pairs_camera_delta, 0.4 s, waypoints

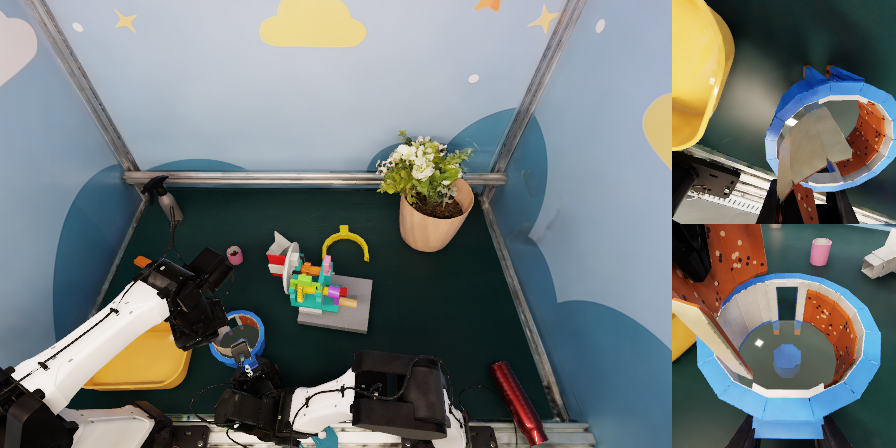R -198 323 819, -43 -27 86, 87 -38 31, 38. L -274 248 781, 0 62 78, 87 -38 31, 3. Camera 898, 0 -63 -77

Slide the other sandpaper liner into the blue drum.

R: position x=+0 y=+0 z=+0 rotation rx=-0.1 ry=-0.1 rz=+0.0 grip=-38 | L: position x=+0 y=+8 z=+7 rotation rx=-0.3 ry=-0.1 rz=+0.0 grip=-3
